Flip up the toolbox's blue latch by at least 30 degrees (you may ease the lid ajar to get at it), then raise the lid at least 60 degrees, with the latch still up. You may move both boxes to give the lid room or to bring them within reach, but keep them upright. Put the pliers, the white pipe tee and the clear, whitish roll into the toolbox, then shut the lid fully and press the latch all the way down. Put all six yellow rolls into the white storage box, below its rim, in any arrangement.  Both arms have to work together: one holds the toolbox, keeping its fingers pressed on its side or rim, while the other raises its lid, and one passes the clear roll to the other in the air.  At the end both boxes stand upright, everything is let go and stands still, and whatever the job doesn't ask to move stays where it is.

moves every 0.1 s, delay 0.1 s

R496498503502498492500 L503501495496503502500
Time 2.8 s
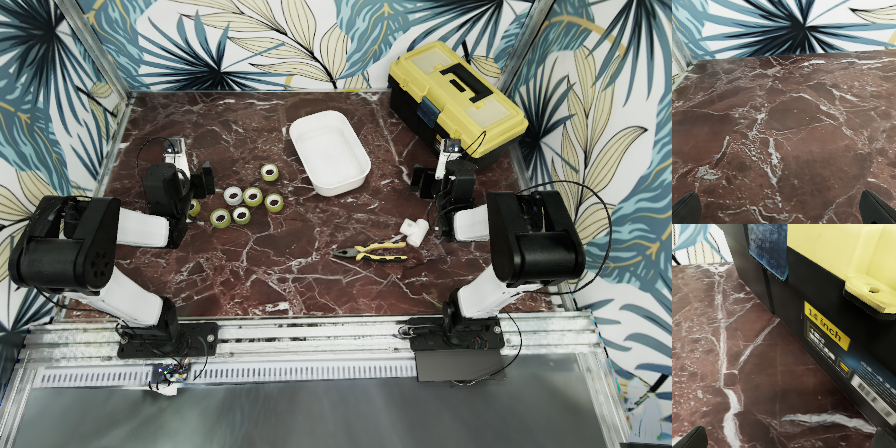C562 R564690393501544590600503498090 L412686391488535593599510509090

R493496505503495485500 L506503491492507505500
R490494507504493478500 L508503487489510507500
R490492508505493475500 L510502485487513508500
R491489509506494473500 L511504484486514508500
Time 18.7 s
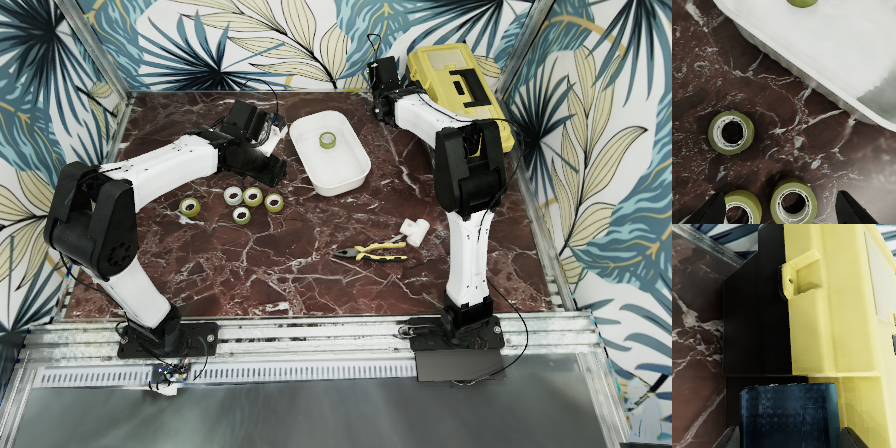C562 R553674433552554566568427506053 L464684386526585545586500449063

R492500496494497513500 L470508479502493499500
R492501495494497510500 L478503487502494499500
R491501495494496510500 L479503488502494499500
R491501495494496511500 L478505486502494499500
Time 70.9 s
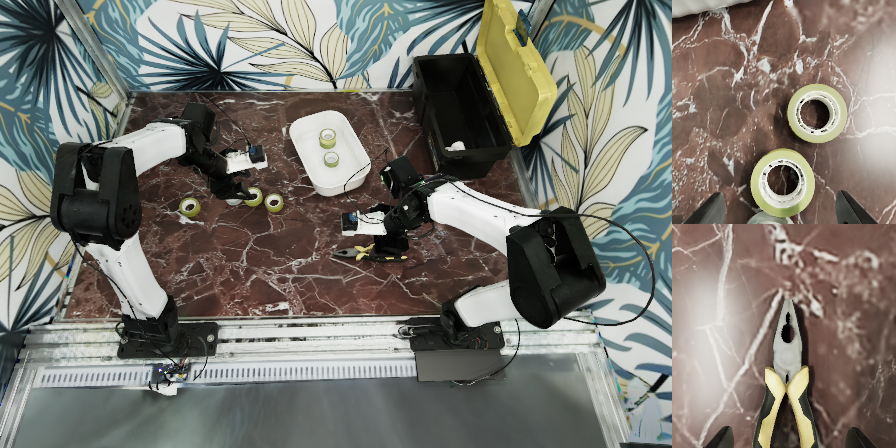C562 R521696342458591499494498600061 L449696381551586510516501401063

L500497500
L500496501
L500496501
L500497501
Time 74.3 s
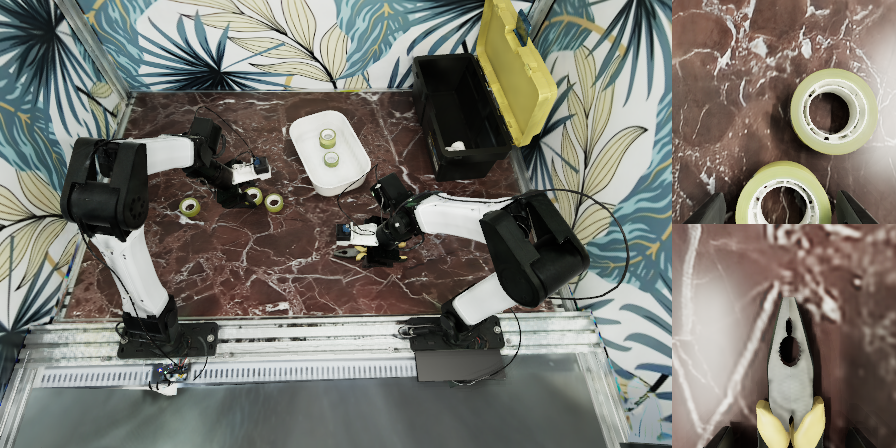C562 R519708342459591501497498600051 L449707381551585511517502401057

R500500500500500500479 L500500500500500500484
R499499499499500501480 L500500500500500500489
R499499499499500501480 L500500500500500500489
R499499499499500501480 L500500500500500500489
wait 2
R502478502499504500490 L501488500
R504456505499507500490 L503476501499499501490
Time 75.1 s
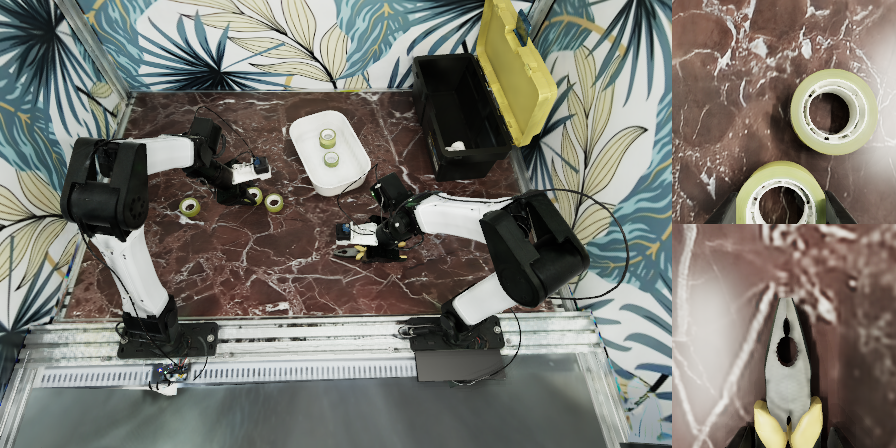C562 R519708342459591501498498600041 L449707381551585511517502401047

R511447516500515501490 L505465502
R517448528502521501490 L507454506
R525463530500524499490 L511452510500499500490
R528473528498524498490 L515456510
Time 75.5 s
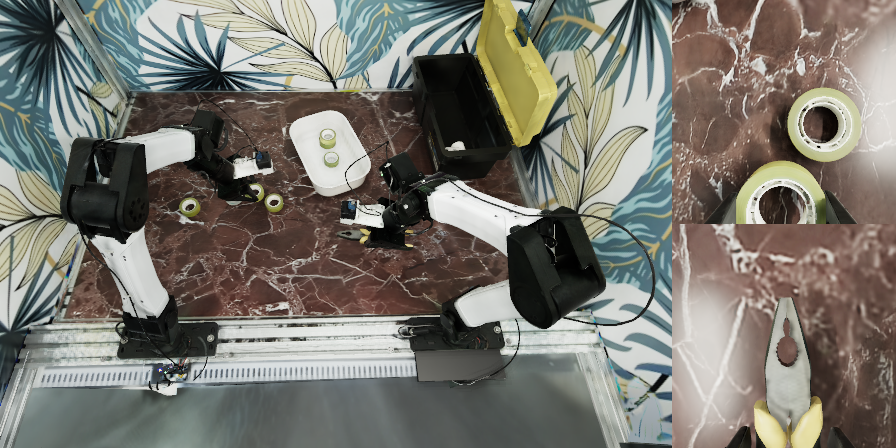C562 R522694348458591507513498599041 L452701382551586508515501401047

R522480522500518498490 L513467506
R521479526501517499490 L514474503497499501490
R522478531503518499490 L514476504496499502490
R520477532503517500490 L514477507497499502490
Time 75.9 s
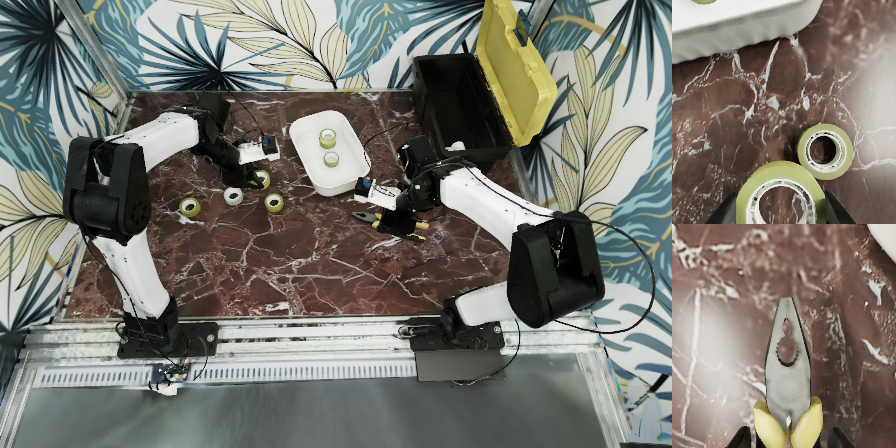C562 R529689354462592512533502594041 L457692385551586508514501401047

R522477535504517499490 L516482507497500501490
R522477535503517499490 L516487504496500502490
R523477536503517499490 L516488505496500502490
R524475538503517499490 L518486506497500501490
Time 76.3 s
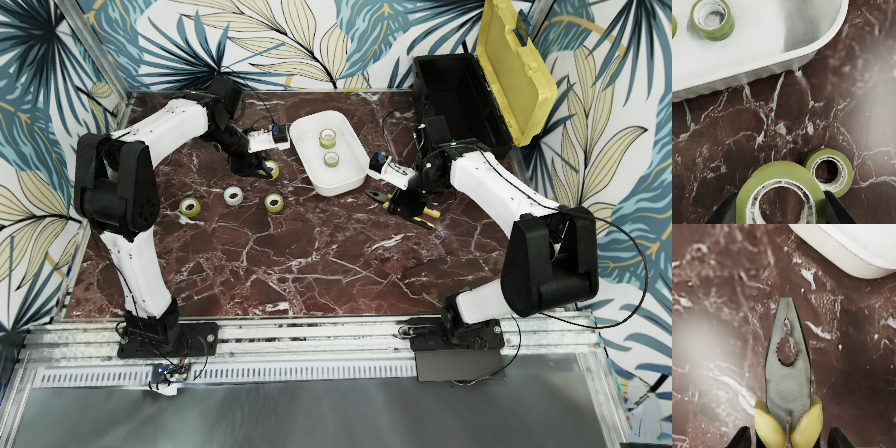C562 R536684364465592518550502587041 L463686388551586506511501401047

R525474538503517499490 L518486506
R525473539503517499490 L518487506497499501490
R519479529504512499490 L512490504498499502490
R519479529504511499490 L513491504
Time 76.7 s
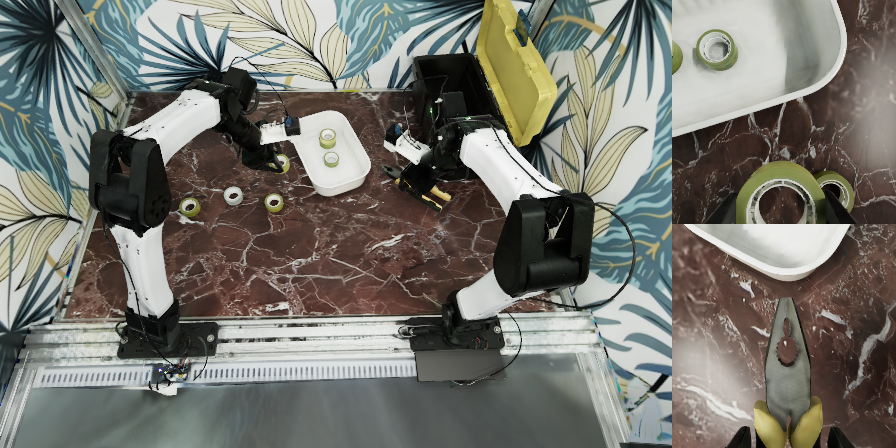C562 R543678375468592524564502577041 L470683390551586504508500400047

R520478530503512498490 L514491504498499502490
R524474538504514498490 L518490507
R519477532505511498490 L514492506498499501490
R520478531504511499490 L513493504498499501490
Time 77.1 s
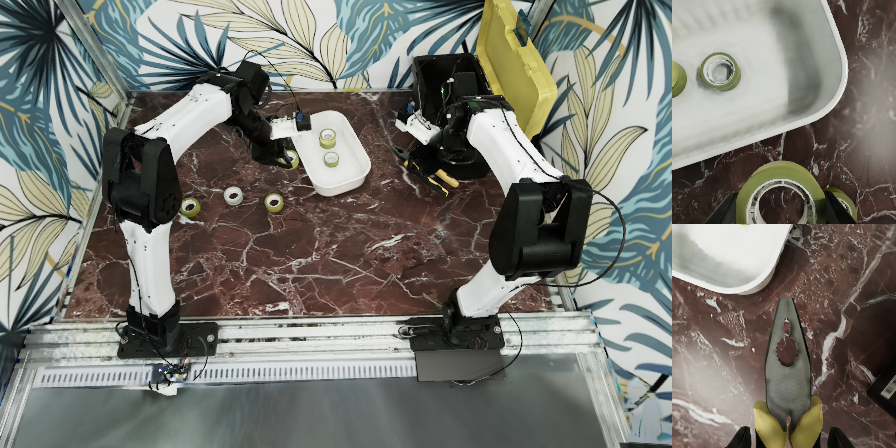C562 R548673384471592528572502569041 L475681392550586503507500400047

R520478532503511499490 L514494504
R524475539504513499490 L519493505499500501490
R520479531505510498490 L515494504
R519480531504510498490 L516495504
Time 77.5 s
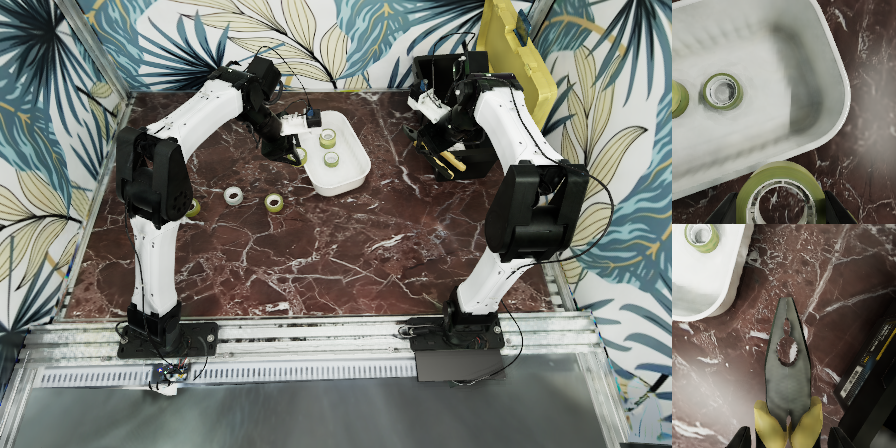C562 R553668393474591531580502561041 L481680393550586502505499400047

R520481533503510498490 L515497504
R524480542504512499490 L519497507499499501490
R521483532505510498490 L515497505
R521487531504510498490 L515500504
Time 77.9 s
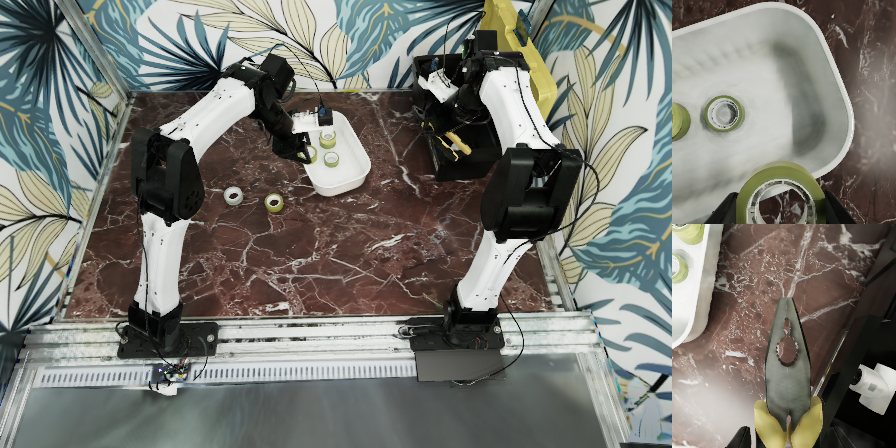C562 R558664404477591534585502553041 L487680394550587501503499400047

R520490533504510498490 L514502503
R524491544505512499490 L518503505500499500490
R521493535505510498490 L515502505
R521498533505510498490 L515503505
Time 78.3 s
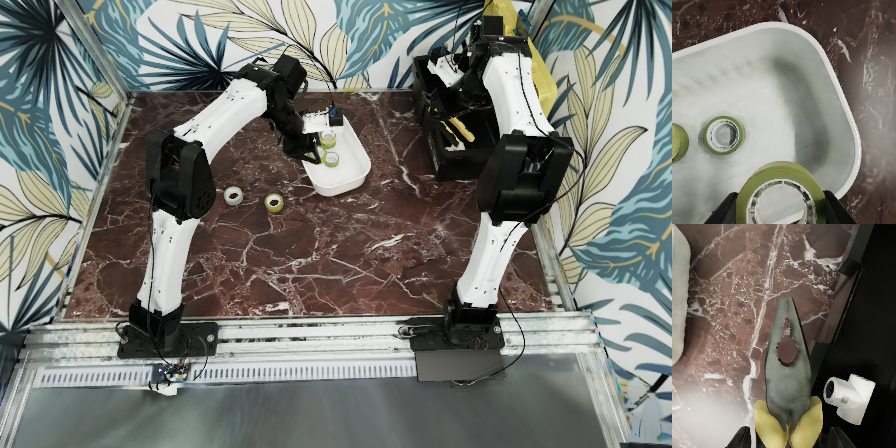C562 R563664414480591536590502544041 L492682395550587499502498400047

R520501533505509498490 L516503507
R523504542507510498490 L519505508
R520502535507508498490 L514504506
R521507533507508497490 L513507506
